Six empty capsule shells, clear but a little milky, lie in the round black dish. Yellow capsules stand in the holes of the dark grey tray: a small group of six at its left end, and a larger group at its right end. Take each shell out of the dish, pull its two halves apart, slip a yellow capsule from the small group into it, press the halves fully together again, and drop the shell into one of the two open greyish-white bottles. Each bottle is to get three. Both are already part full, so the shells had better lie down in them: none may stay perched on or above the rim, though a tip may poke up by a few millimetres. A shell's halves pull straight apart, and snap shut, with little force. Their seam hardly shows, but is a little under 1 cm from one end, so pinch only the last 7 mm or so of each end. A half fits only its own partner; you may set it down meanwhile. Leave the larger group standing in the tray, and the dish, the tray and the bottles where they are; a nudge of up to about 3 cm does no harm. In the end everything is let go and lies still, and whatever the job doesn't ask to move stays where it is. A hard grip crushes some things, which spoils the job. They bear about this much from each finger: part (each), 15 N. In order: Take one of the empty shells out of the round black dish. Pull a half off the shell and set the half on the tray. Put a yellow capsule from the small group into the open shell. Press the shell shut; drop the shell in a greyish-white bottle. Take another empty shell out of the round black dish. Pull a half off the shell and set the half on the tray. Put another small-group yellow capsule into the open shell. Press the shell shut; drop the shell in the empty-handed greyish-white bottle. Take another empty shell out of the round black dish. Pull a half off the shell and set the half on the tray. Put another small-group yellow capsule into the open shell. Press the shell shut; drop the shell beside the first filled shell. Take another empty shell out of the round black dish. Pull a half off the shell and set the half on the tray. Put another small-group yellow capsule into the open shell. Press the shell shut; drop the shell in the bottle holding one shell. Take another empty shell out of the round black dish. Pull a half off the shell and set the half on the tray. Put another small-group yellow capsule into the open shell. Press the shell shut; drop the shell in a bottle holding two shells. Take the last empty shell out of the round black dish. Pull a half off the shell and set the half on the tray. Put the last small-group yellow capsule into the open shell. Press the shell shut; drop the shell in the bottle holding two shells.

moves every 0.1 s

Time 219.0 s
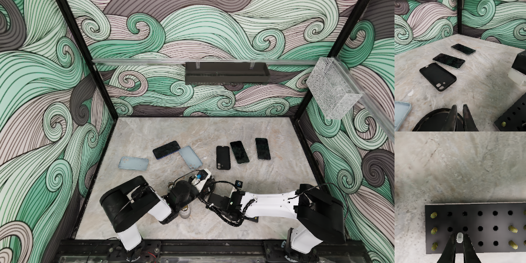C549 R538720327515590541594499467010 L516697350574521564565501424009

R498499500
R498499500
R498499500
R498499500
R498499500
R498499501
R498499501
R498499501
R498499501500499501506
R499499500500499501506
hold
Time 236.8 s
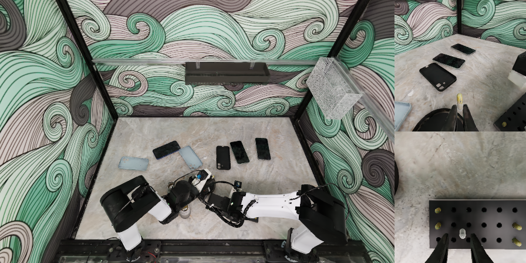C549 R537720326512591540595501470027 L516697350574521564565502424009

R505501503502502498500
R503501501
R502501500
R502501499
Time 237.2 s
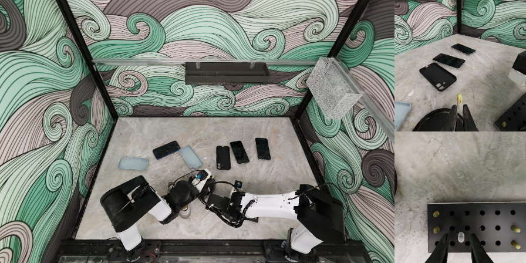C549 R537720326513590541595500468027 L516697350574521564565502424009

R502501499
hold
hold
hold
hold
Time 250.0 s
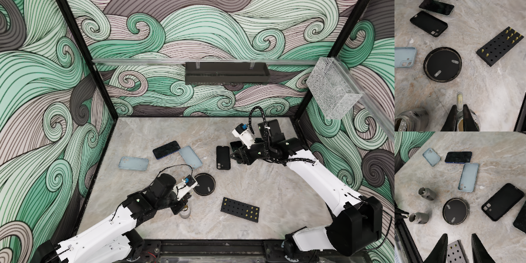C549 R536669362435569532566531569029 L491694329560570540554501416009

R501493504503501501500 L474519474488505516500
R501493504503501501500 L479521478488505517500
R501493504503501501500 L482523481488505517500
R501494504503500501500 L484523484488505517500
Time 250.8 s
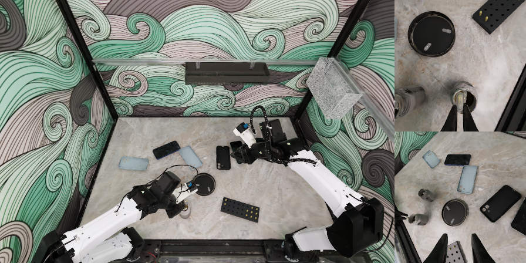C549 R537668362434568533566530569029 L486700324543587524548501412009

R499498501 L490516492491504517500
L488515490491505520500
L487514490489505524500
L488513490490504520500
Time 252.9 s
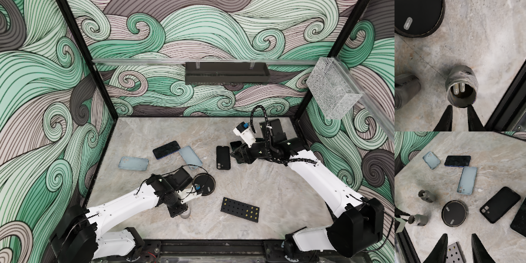C549 R537667363434567534566529569029 L483705322520597511541501409020

hold
hold
L502493501503500497500
L503486502505500494500
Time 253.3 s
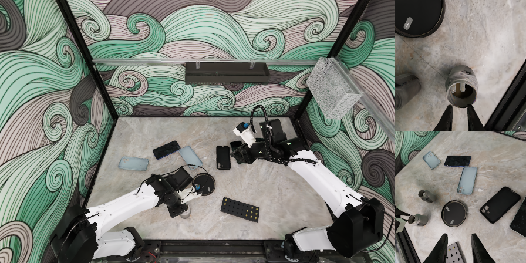C549 R537667363434567534566529569029 L484704322521597511541502409020

L508483514505506494500
L513484526504511496500
L518492537502515498500
L521500539501516499500
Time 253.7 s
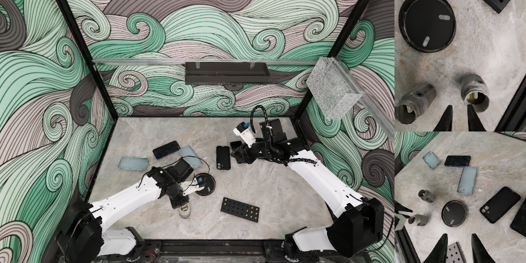C549 R537667363434567534566529569029 L486701329523596514536504407020

L522505538501517498500
L518502526501514497500
L519502527501514496500
L520505529501514496500
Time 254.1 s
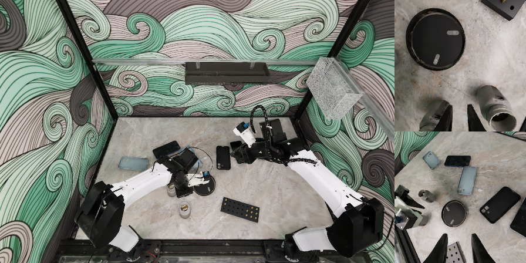C549 R537667363434567534566529569029 L492704340523597510523504403020

L523509536501515497500
L518507526501511497500
L517509524501513497500
L515510522501513496500
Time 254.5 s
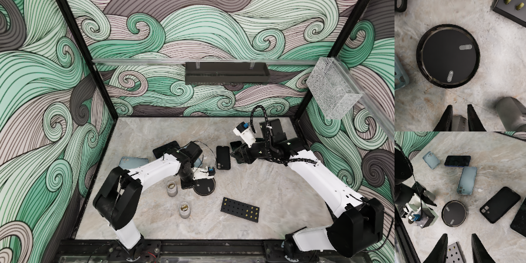C549 R537667363434567534566529569029 L496707348524597508514504401020

L515513524500514497500
L511510516500511497500
L509510508500511497500
L507510504500512496500
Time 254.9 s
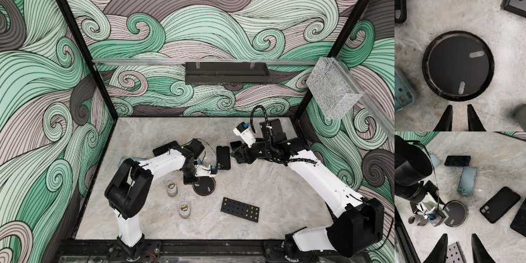C549 R537667363434567534566529569029 L499712354524597505502505400020

L506512503500512497500
L505513503499511497500
L505507502499508497500
L504506501499508497500
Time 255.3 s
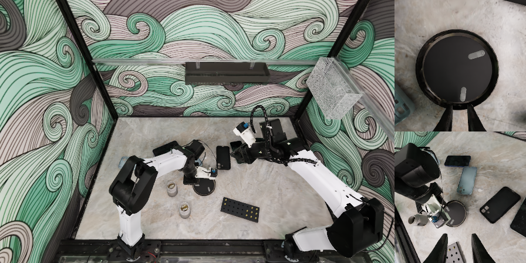C549 R537667363434567534566529569029 L499716355524597503493505400020

L504505501500510497500
L504507501500512497500
L504506500499510497500
L504506500499507497500
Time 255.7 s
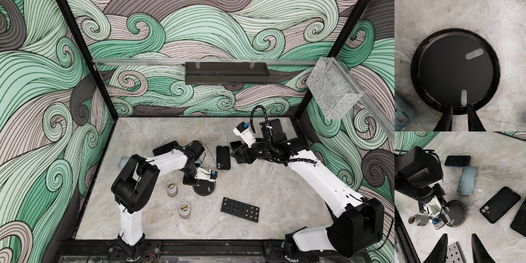C549 R537667363434567534566529569029 L499718355524597502485505401020

L504505500498504497500
L503503500498503496500
L503502499498502497500
L503500499498501497500
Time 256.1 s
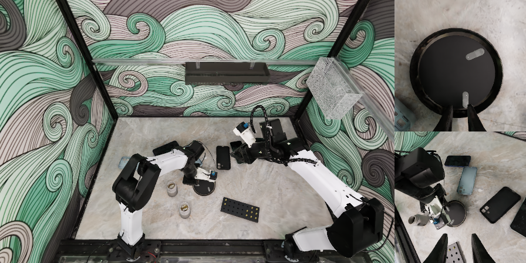C549 R537667363434567534566529569029 L500719355525597501482506402020

L503500498498501497500
L503500498498501497500
L503500498498501497500
L502501498498501498500
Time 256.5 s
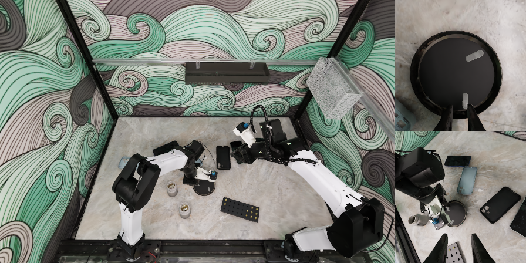C549 R537667363434567534566529569029 L500719355526597501482506402020

L501501498
hold
hold
hold
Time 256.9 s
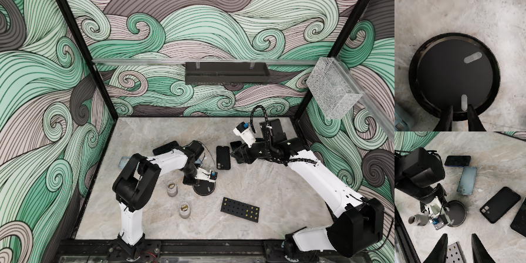C549 R537667363434567534566529569029 L500719355527596499481505402020

hold
L499503499
L499506498498500501500
L498509497
L498507497
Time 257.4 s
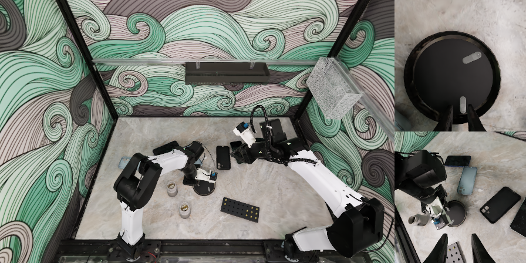C549 R537667363434567534566529569029 L500720354527596498481503402020

L498507498498500501500
L498508497498500502500
L498507497
L498504498
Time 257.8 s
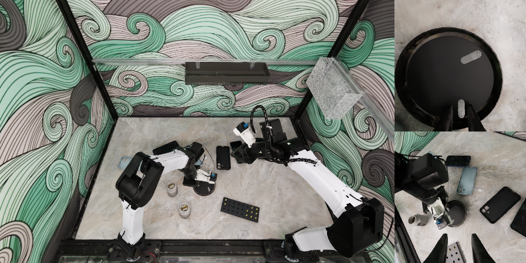C549 R537667363434567534566529569029 L500723354526597496481501402020

hold
hold
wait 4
L499500499500500500488
L499500499500500500488
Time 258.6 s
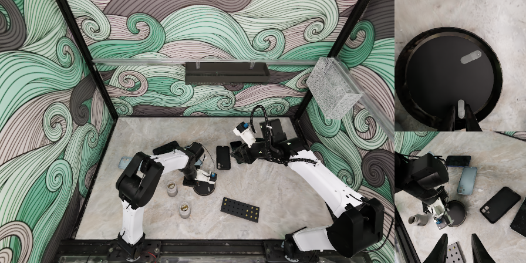C549 R537667363434567534566529569029 L500723354525597496481501402012

L499500499500500500494
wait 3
L500496500501500500500
L501491501502500499500
L508491502
L515492503
L513495502
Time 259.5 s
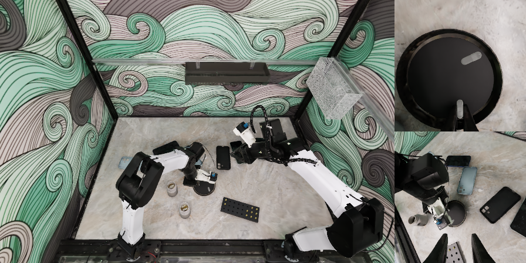C549 R537667363434567534566529569029 L501722354526597497481502402010

L511499502501499500500
L505503500
L503504501499499501500
L503504502499499501512
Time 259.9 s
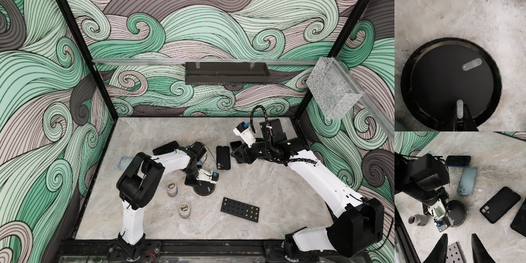C549 R537667363434567534566529569029 L502722354526596497481502402011

L503503502499499501512
L503502502500499501507
L504500502
L504500502
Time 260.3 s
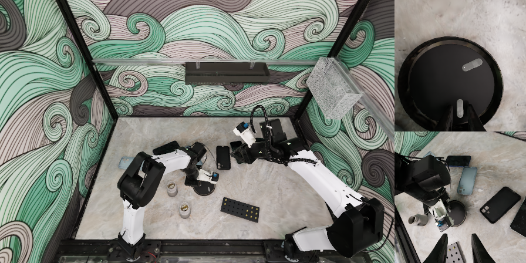C549 R537667363434567534566529569029 L502722354526597496481501402020

L503500502
L498499502
L493497501501500500500
L490498502
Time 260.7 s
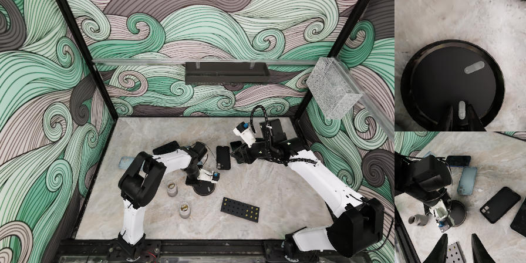C549 R536667363434567534566529569029 L503722354526597497482501402020

L489498501
L487499501
L488500499500500500500
L491501498
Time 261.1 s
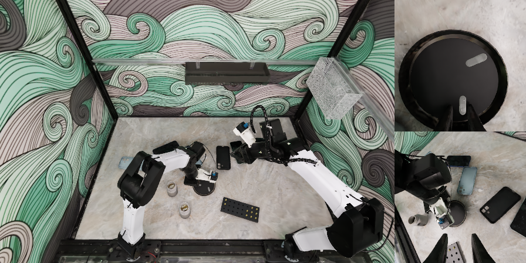C549 R536667363434567534566529569029 L501723355525597496483501402020

L494499498
L495499498
L495498499
L495498499
L495498499
L495498499
L496498499
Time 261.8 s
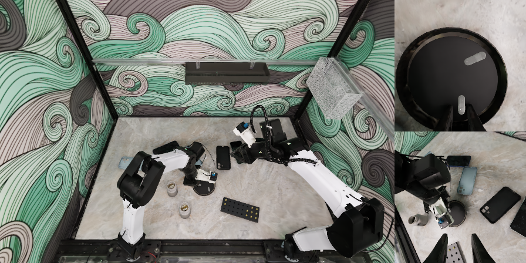C549 R536667363434567534566529569029 L500723355525597496482501402020

L497498499
L498498499
L500498500
L500498500
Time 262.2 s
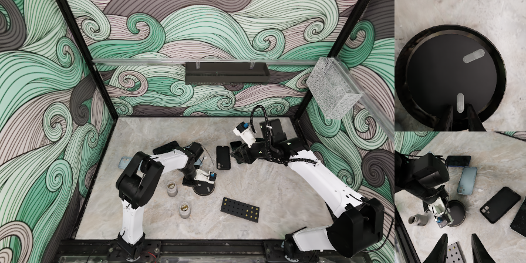C549 R536667363434567534566529569029 L499723355525597496482501402020

L501498500
L501498500
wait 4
L500499500
L499498500500501501500
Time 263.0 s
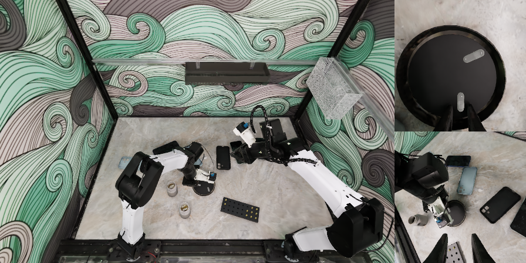C549 R536667363434567534566529569029 L499723355525597497482501402020

hold
L499500500
hold
L500499502
L500499502
L500499502
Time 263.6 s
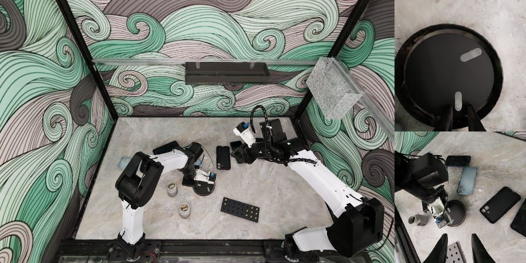C549 R537667363434567534566529569029 L499723354525597496481500402020

L500499502
L500499502
L501499502
L501499502
L501499502
L501499502
L501499502
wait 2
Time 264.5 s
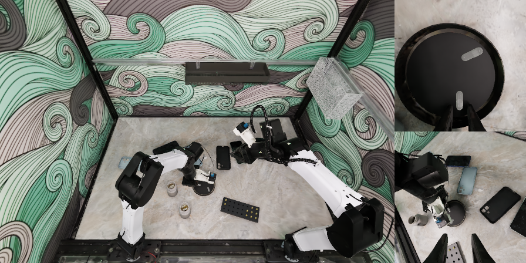C549 R536667363434567534566529569029 L499723354525597496481501402020

hold
hold
hold
hold
L500501499499500500488
